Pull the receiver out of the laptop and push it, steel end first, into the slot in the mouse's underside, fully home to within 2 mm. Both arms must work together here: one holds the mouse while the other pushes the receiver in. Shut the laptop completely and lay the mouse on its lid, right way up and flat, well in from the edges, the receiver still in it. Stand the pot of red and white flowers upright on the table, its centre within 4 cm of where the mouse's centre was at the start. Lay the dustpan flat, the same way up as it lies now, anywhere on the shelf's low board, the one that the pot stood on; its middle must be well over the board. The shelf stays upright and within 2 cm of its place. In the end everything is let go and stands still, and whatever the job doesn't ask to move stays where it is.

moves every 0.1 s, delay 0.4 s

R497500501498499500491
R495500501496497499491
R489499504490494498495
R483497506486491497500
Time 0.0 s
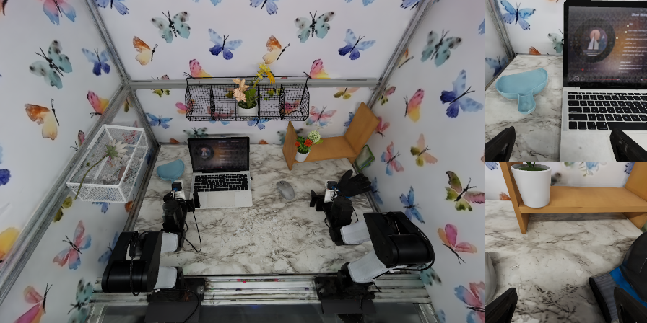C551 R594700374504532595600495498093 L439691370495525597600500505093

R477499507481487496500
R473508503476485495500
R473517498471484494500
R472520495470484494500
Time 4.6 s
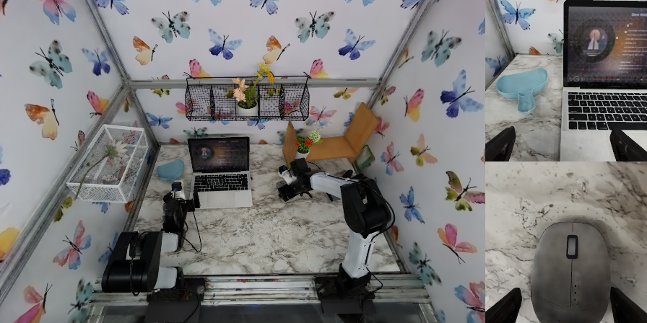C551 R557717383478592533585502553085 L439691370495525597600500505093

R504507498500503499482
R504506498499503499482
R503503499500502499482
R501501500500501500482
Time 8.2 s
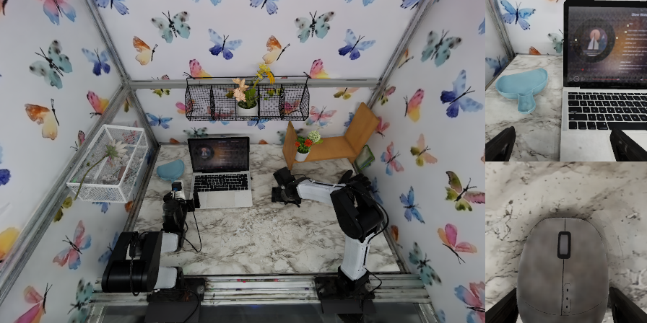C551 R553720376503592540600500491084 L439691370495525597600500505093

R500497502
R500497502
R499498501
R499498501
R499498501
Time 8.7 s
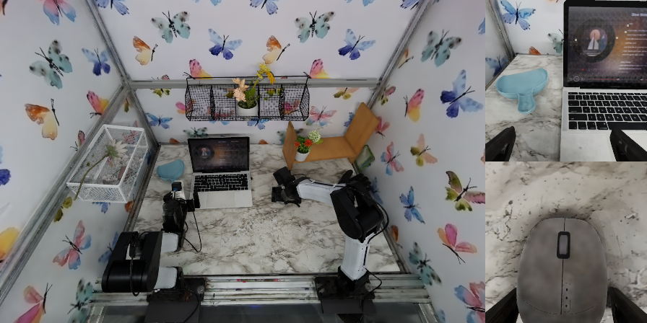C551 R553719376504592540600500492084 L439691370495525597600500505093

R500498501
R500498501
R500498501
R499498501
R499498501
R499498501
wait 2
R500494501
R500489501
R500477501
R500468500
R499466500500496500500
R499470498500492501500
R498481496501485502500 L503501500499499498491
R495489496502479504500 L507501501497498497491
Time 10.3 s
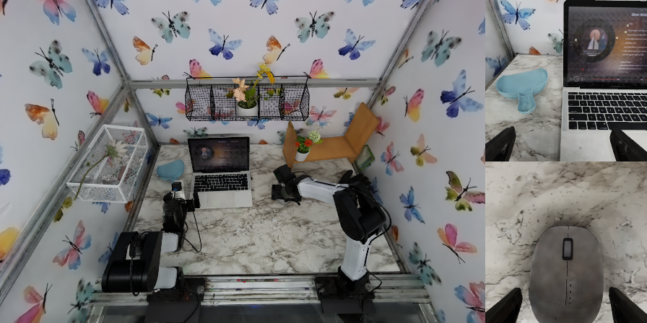C551 R553714378503591542600501492084 L439691370495525597600500505093

R490497498503476506491 L515503502493495492482
R485503499504474507491 L521502504491491488482
R478507502505472507482 L525503506488487485482
R474508503506471508482 L524508504485484483482
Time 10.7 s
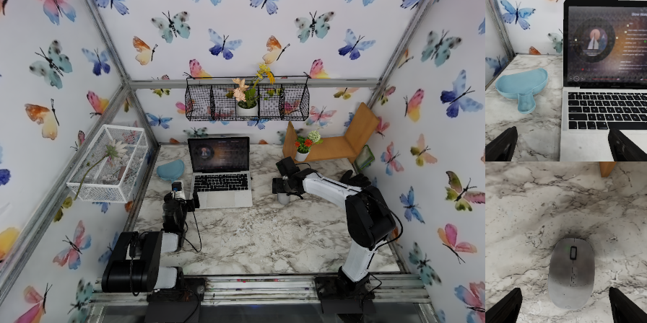C551 R552702380497589546600503500084 L440691370495526597600500505087

R473507504507471509482 L522513501482482482482
R472507505507471510482 L520516499481480482482
R472508504507470510482 L520518498480480482482
R471511504507470510482 L521521498479480482482
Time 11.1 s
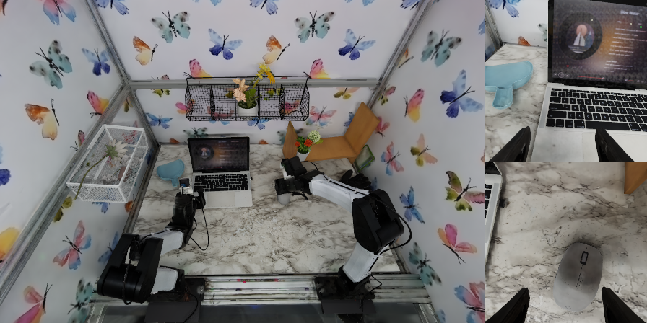C551 R549701380483586548597507522066 L450691372496533594599490507060

R472516502506470510489 L520523496478480482482
R472520499505470509500 L521522495479481483482
R472518498505469509500 L521520494479481483485
R471515499506469510500 L522519494479482484488
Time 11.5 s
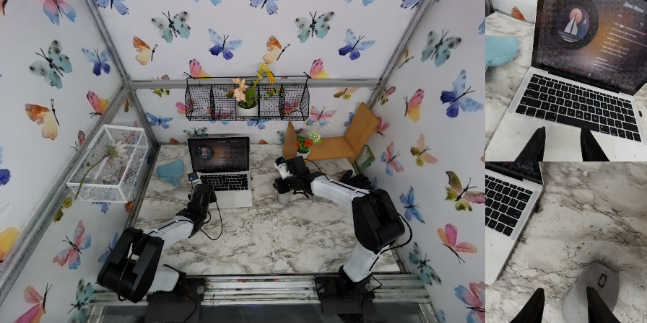C551 R543699383464579549588511547038 L462691374493548588594474522033

R471512500507469510500 L524519494479482484492
R471507503508469511500 L526519493479483483500
R471505502508469512500 L528520492479484483500
R471506501507469512500 L528519491479484483500
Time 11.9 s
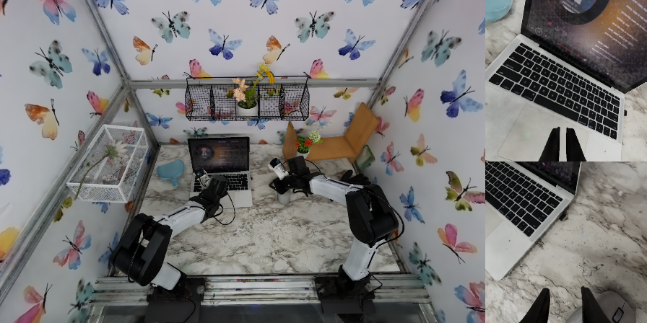C551 R536703384445573540569513571031 L473695376492565575582462542002

R473510500506469511500 L529519491478485483500
R474513499506469511500 L530519491478485482500
R477519502504469511500 L525524491478485483500
R480525505503470510500 L521530491479486484500
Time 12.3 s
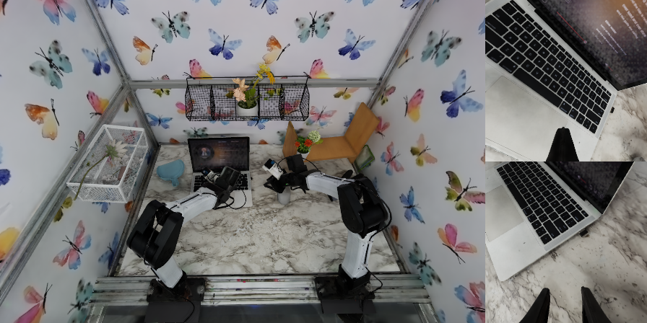C551 R530703387432566531550511586031 L482697378495576565570456557000

R483528509501472509500 L514536491480487485500
R486529506499475508500 L509537492481489487500
R490526499497480507500 L505530493485491489500
R493523495494485506500 L502520496489492492500
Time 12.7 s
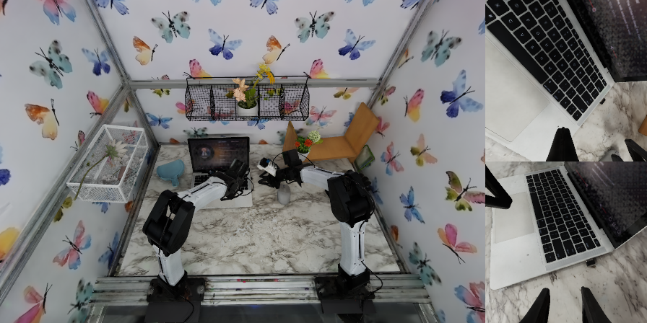C551 R522703393420558518524503597031 L492700380503586552553455572000

R496521494492489505500 L501512497492494495500
R497520497492492505500 L501509498494496497500
R498521496491494504500 L500509499495497498500
R499521494490495503500 L497510498495497499500
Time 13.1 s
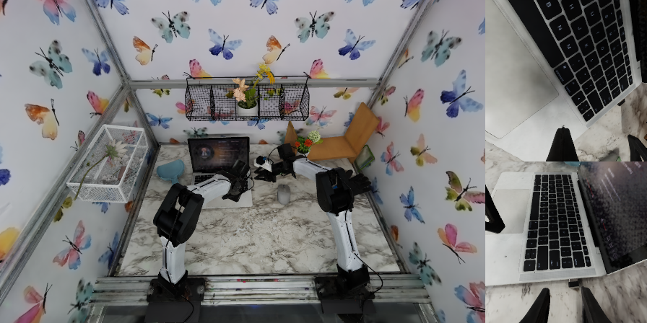C551 R518708401415553506504496600031 L496710378510592539541461582000

R499521492490496503500 L497509498495497499500
R499520493490497503500 L496508499496497500500
R500521494490497503500 L497506499497498500500
R499521496491497503500 L496506499497498501500
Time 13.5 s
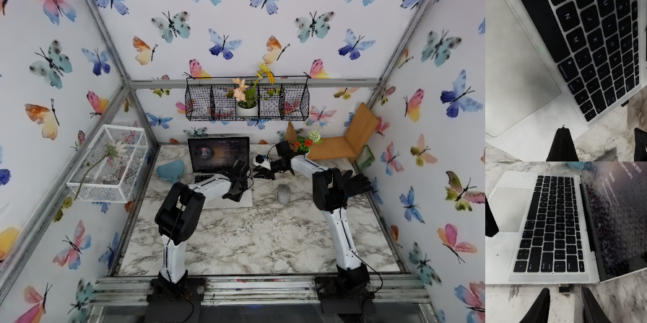C551 R517708404414552502498494600031 L498711378513592536537462585000

R500521494491497503500 L496506499497498501500
R501520490490498503500 L496506499497498501500
R501519488490498503500 L496505499497498501500
R500518488490498504500 L497504498
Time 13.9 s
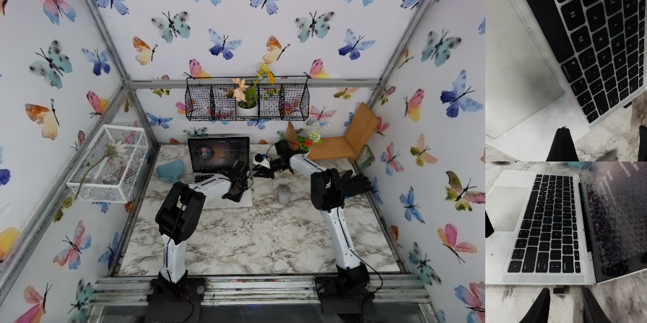C551 R516709406414552501497494600031 L498712378514593535536462585000

R500518488490498504500 L498502497
R500519488491498504500 L499501497
R501518490491498503500 L499501498
R501515492493499501500
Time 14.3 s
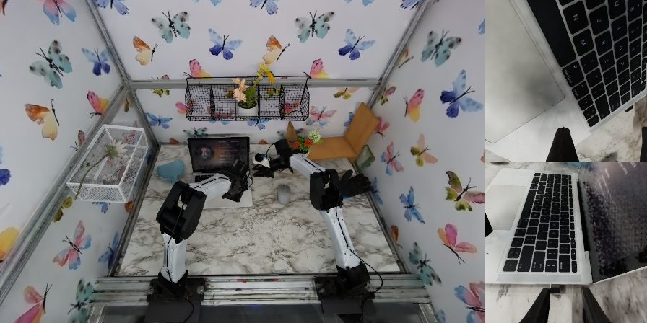C551 R516709407415552501497494600031 L497713378513593534535463586000

R500508495496499501500
R499499498
R499495500
R499496501
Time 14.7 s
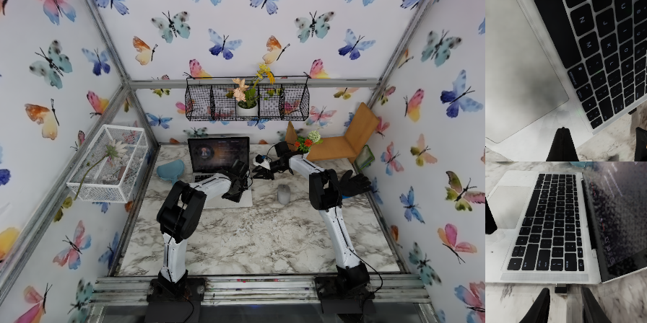C551 R516714405413550495495501600031 L497713378512594533534465587000

R500497501
R500496501
R500497501
R500497501
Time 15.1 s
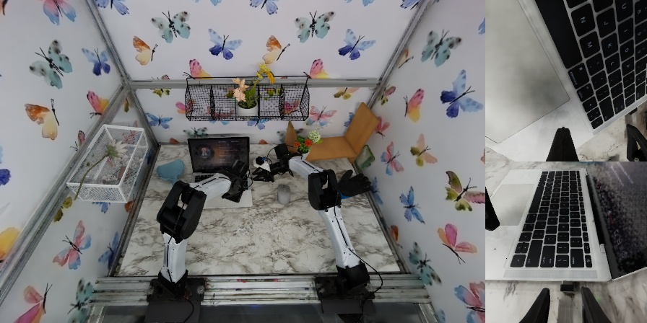C551 R516715404413549494495503600031 L497714378512594533534465587000

R500497501
R500497501
R500497501
R499499501 L501501500
R498501501 L501502500
R497505501502501501500 L500505500
R496509502 L500508500
R497507502 L500508500
R496502505503501502500 L500510500
R496504504 L499512498
R497505502 L499513498
R497505501 L498513497
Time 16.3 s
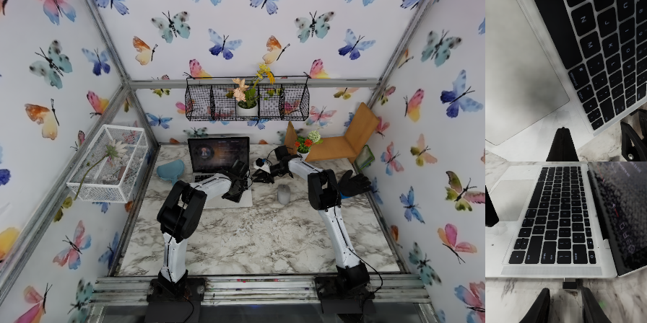C551 R517717403413549494495503600031 L497714378513594533534465587000

R497503501 L499512497
R497503500 L499511497
R498504500 L499510497
R498504499 L498510497
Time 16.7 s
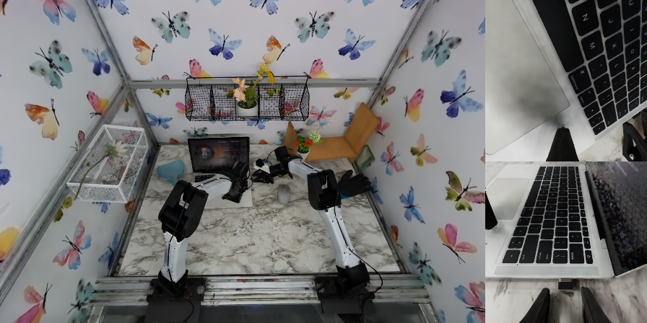C551 R516718404412548496496500600031 L497716378513593533534465587000

R498504499 L498510496
R498504499 L497510495
R498504499 L497510494
R498504498 L497510494
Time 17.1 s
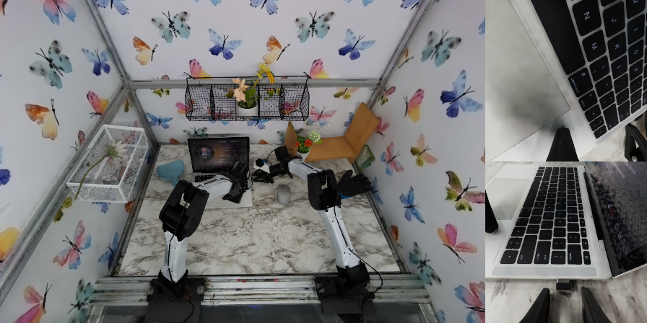C551 R516718405412548497496499600031 L497717379513593534534463587000

R498504498 L497510494
R499504498 L497510494
R499504498 L496509493
R499504498 L496510493
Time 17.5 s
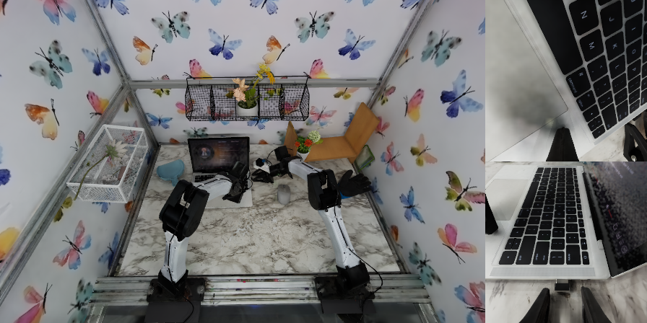C551 R516718405412547497496500600031 L497717379514593535534463586000

R499504498 L496510493497500502500
R499503498 L496510493497500502500
L496509492497500502500
L496509493497500502500
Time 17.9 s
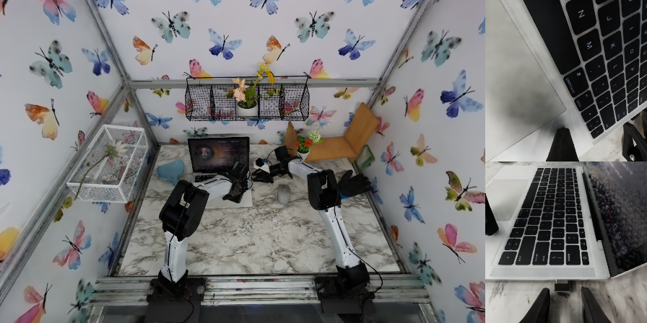C551 R516718405412547497496500600031 L498717380514592535534462586000

L496509493497500502500
L496509492497500502500
R499501500 L496509492497500502500
R499501499 L496510492497500502500
R498501499 L496509492497500502500
R498501499 L496509492497500502500
R498501500 L496509492497500502500
L496509492497500502500
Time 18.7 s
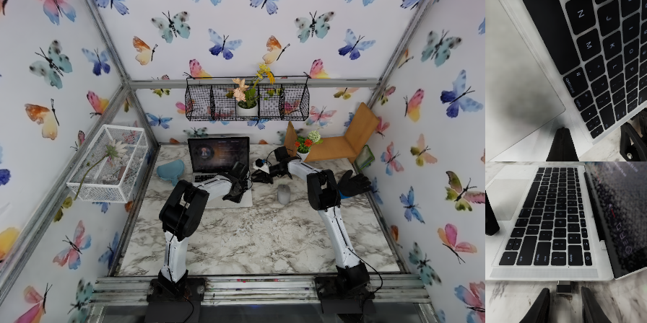C551 R515719404412547496496500600031 L498717380514592536534462586000

L496509492497500502500
R501501501500500498491 L496509492497500502500
R502501501500500498491 L496509492497500502500
R502501502500500498483 L496509492497500502500
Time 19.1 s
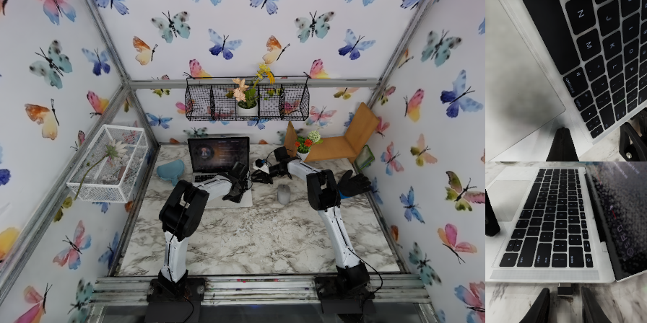C551 R515719404411546496495500600031 L498717380514592536534461586000

R501501503501500499485 L496509492497500502500
R501501502501500499488 L496509492497500502500
R501501501500500499490 L496509492496500502500
R501501501500500499495 L496509492496500502500
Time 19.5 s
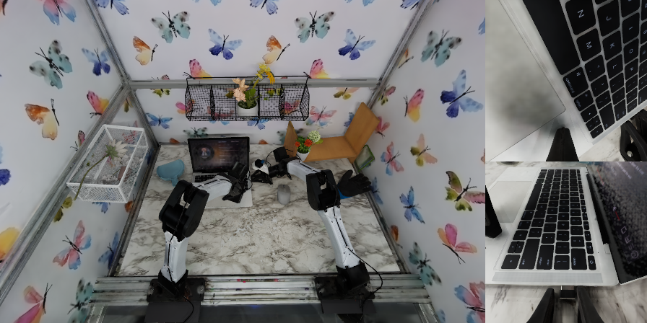C551 R514719404412546495495501600020 L498717380514592536534461586000

R501501501500500499495 L496509492496500502500
R501501501501500500495 L496509492496500502500
L496509492496500502500
L496509492496500502500
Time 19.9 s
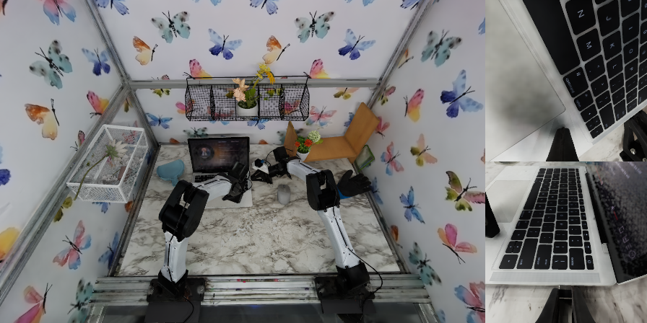C551 R514719404412547495495501600013 L498717380515592536534461586000

L496509492496500502500
L496509493496500502500
L496509493496500502500
L496509492496500502500
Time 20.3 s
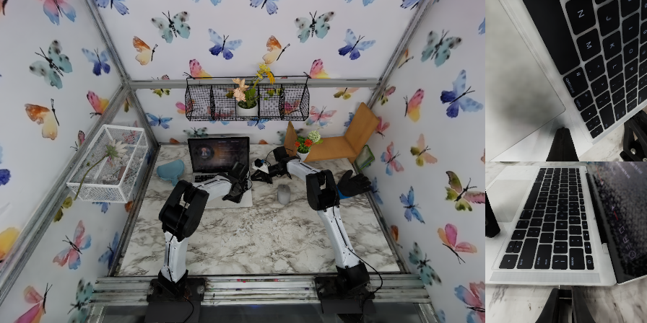C551 R514719404412547495495501600013 L498717380515592536534461586000

L496509492496500502500
L496509492496500502500
L496509492496500502500
L496509493496500502500
L496509492496500502500
L496509492496500502500
L496509492496500502500
R502501500 L496509492496500502500
R503501500 L496509493496500502500
R505501500 L496509493496500502500
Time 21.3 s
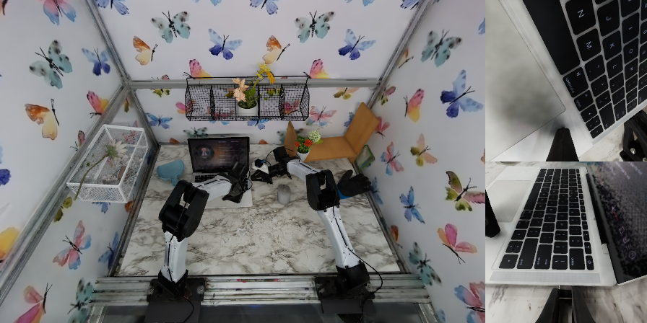C551 R514719404412546495495500600013 L498717380515592536534461586000

R506501500 L496509492496500502500
R507501499 L496509492496500502500
R510501499 L496509492496500502500
R511501499 L496509492496500502500
R512501499 L496509492496500502500
R512501499498501498490 L496509493496500502500
R512501499497502498490 L496509493496500502500
R512501499497502498490 L496509492496500502500
R512501499497502497490 L496509492496500502500
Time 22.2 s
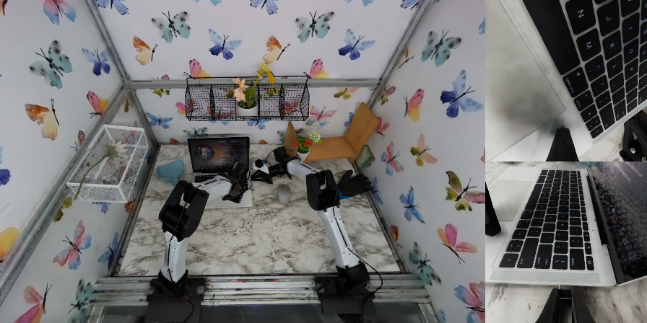C551 R514719404411546495494498600013 L498717380515592536533461586000

R512501499496502497490 L496509493496500502500
R512501499496502497490 L496509492496500502500
R511500498496502497490 L496509492496500502500
R510501498496502498490 L496510492496500502500
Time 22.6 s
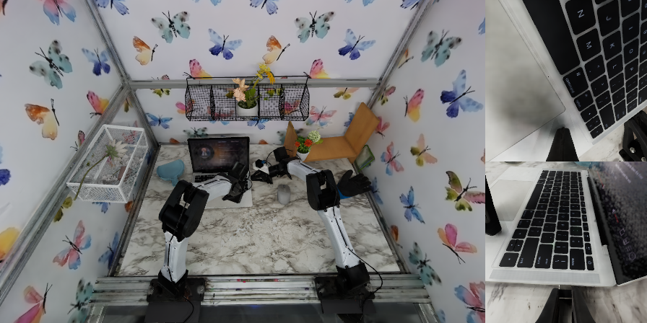C551 R514719404411545495493497600013 L498717380515592536533461586000

R509501498496501498490 L496509492496500502500
R506501499497501499490 L496509492496500502500
R497500499 L496509493496500502500
R493500499 L496509493497500502500
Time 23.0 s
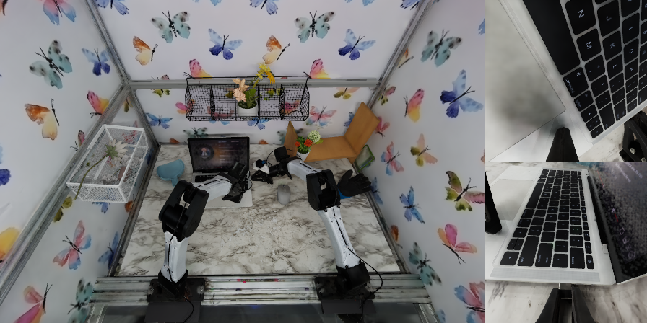C551 R515719404411546495493497600013 L498717380515592536533461586000

R493500499 L496508494497500502500
R493500499 L496508494497500502500
R495500500 L497508494497500502500
R496500501 L497508494497500502500
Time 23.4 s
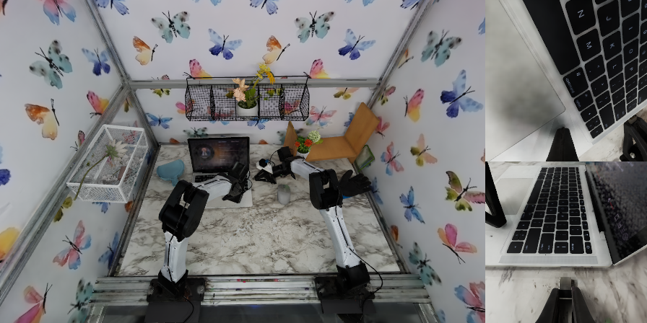C551 R519719404411546495495502600013 L498717380515592536533461586000

R496500501 L496508494497500502500
R496500501 L496508494497500502500
R496500501 L497508494497500502500
R496500501 L497508494497500502500
R496500501 L497508494497500502500
R497500501 L497508494497500502500
R497500501 L497508494497500502500
R497500500 L496508494497500502500
R498500500 L497508494497500502500
L497508494497500502500
L497508494497500502500
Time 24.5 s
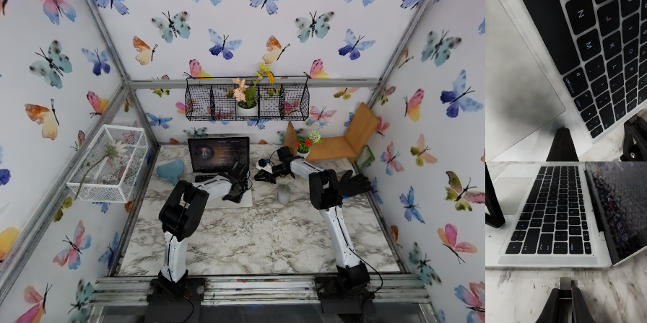C551 R519719404412547496496501600013 L498717380515592536533461586000

L497508494497500502500
R499498498 L496506494497500502500
R499496496 L497503494497500502500
R499491487 L496491495497500502540
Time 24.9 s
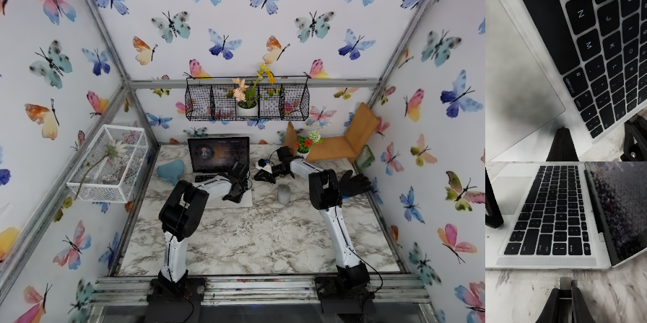C551 R519719405412547496496500600013 L498717380515592536533461586000

R499486479 L495478496497500502540
R499481470 L489467498497498502540
R499477467 L484459500498496502540
R499473469500499504490 L484449508502495501540
R502461466502499505490 L480435524509491498528
R505449463503499506490 L478421539516487497511
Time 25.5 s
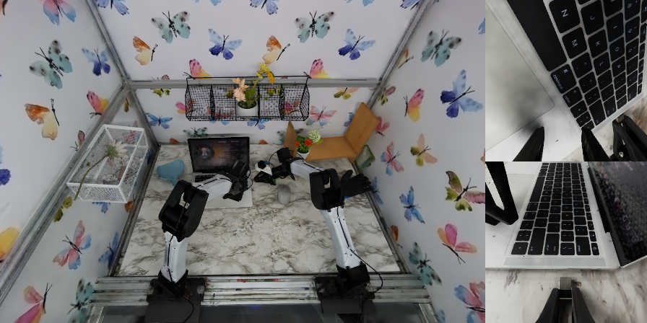C551 R519719401413549497496500600013 L498715381515592537533461586042

R504450475504499507490 L484426539518489496500
R509439482508500509490 L482421544521487496500
R506450495508499510490 L488437530517491497500
R515449484507500509490 L483429538519488497500
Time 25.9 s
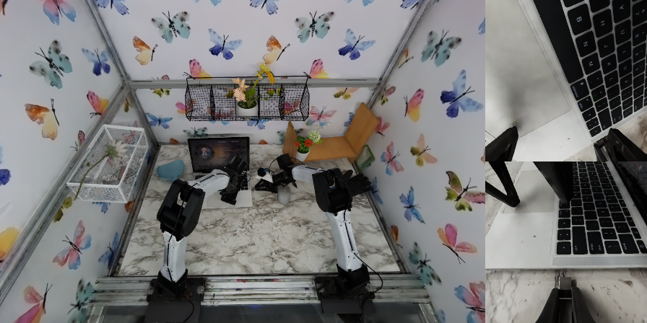C551 R521718384416554493496507600013 L491709381508595530529468591091

R528443491510501510490 L477421544521485496500
R526450493509501509490 L482427539520487496500
R536443503513502510490 L478426541521486497500
R543443503516502510490 L478431541518486498500
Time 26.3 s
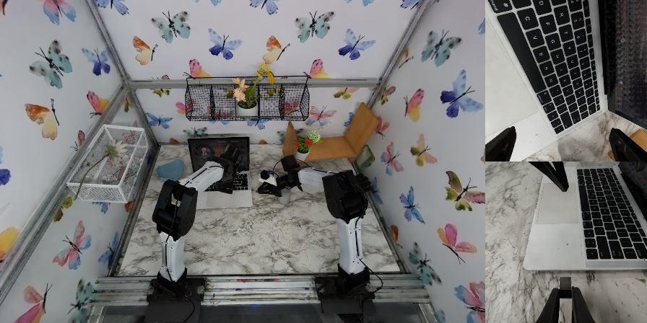C551 R522709379416554496497502600013 L487700388506592538520461590091

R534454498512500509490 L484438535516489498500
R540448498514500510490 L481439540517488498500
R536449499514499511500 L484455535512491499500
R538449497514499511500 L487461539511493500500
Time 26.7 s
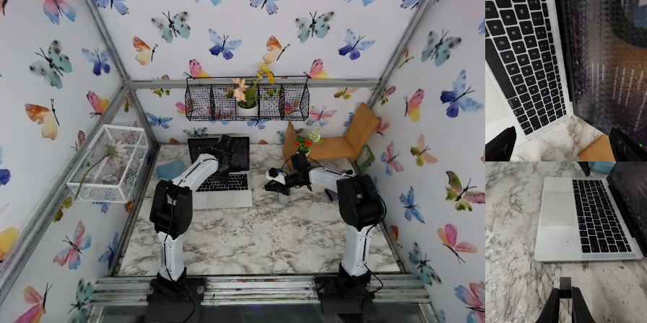C551 R531699377415553504501495600012 L481688398503587549509451587091

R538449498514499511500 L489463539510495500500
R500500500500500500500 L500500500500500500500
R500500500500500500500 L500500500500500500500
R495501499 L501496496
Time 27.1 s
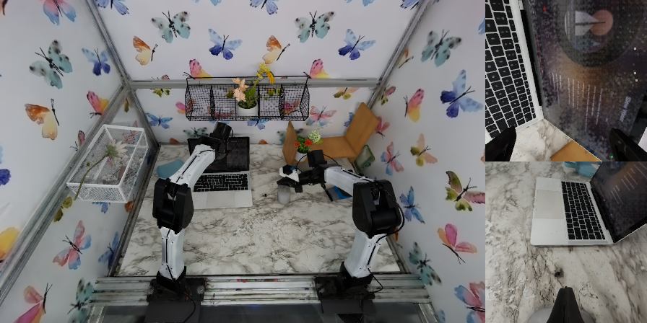C551 R544691379415551514507485599000 L477678409499583556500444583091

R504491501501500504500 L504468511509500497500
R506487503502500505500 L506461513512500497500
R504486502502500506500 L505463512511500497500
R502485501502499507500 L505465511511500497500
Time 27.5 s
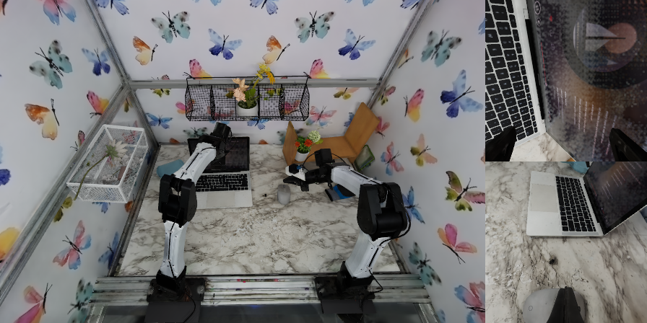C551 R549690379418554517508482598000 L474686410495587549499451587091

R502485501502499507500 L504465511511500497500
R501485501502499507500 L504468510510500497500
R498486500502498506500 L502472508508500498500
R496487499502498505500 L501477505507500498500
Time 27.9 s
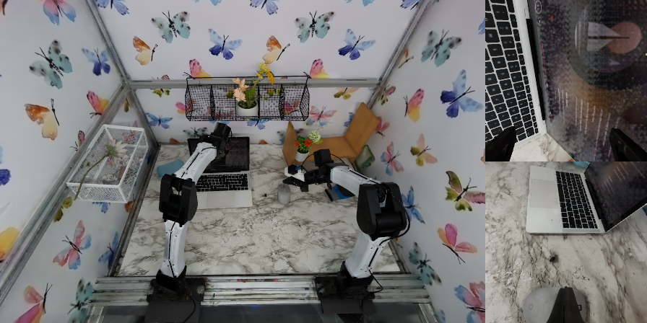C551 R549691380419556518509482598000 L475686411496587549499451587091

R496489499502498504500 L501483502505500499500
R498491500502499502500 L500489500
R499493501 L499498499
R500494502 L499505499
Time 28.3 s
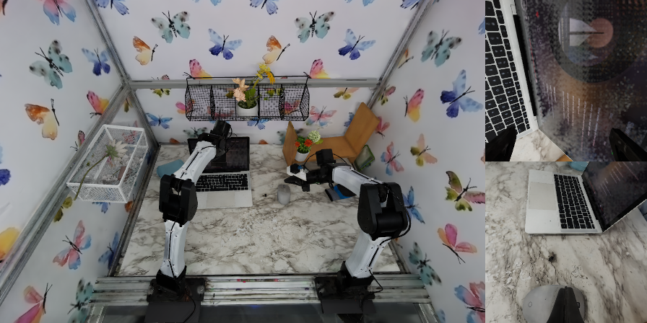C551 R550690380417552518510482598000 L475680414497584554498446584091

R500496502 L499507499
R500498502 L499507499
L499507499
L499507499
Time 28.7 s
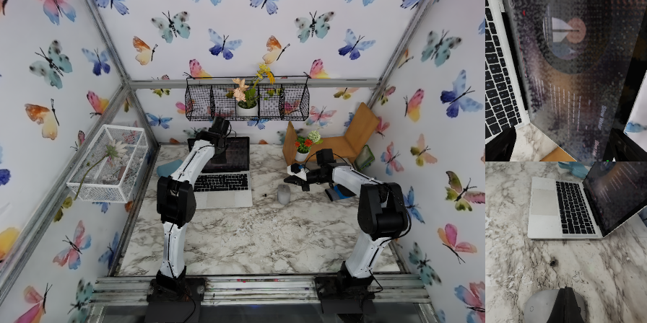C551 R550688380415550517509482598000 L476676414498582558498442582091

L499506499
L499505500
L500504500
L500503500
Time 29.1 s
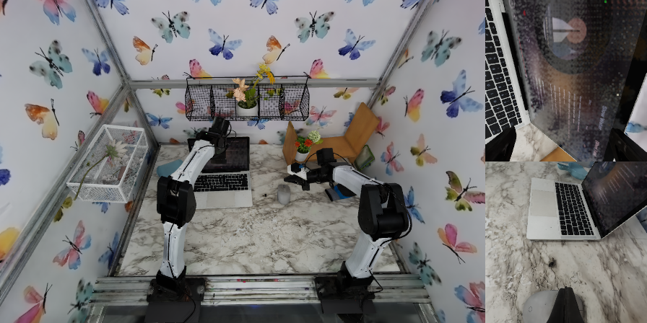C551 R550687380415550518509481598000 L476676414498582558498442582091

R507501500499502500534 L499500504
R515500500497504501534 L499498507500500500500
R528500500495508502522 L497491514502499500500
R539500499492511503500 L496488519503499501500
R535501496491510504500 L495491517
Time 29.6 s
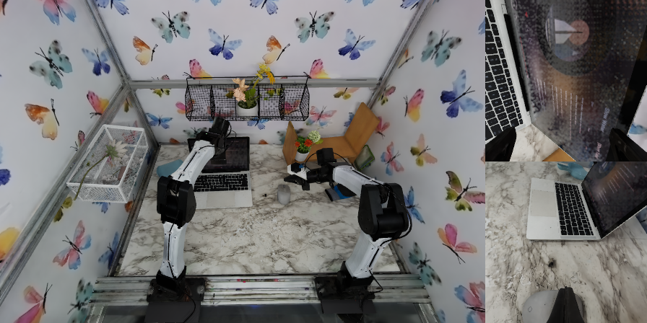C551 R550687380415550518509481598006 L475676414498582557498443582091

R533504495488509505500 L493495515500499501500
R528506494487508505500 L491499511
R526506495487507505500 L491500510498499502500
R520505497490506505500 L492502506
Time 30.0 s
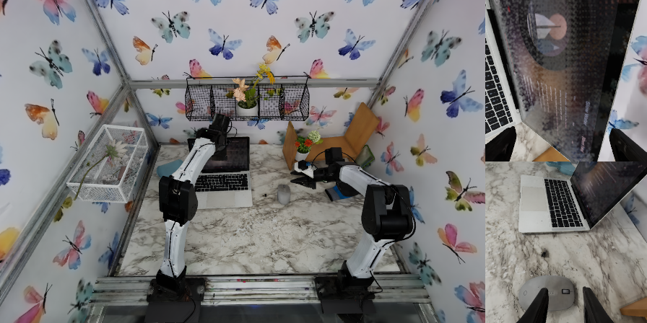C551 R559686383417550526519482596034 L477672418498579561497439579091

R516505499491505505500 L493505502498500502500
R512508499491503504500 L494506501497501502500
R511509500491503504500 L494506501498501502500
R510510500491503504500 L494506502
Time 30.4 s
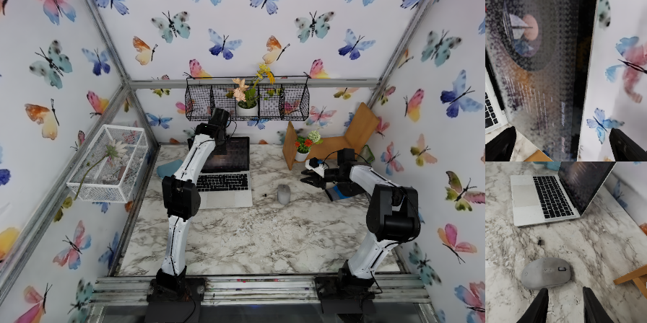C551 R570685383419550530529489595034 L476668423498577563496437577091

R508512498491502504500 L495506502
R507512498491502504500 L495506502
R507511499492502504500 L495505502
R506511498493502504500 L495505502
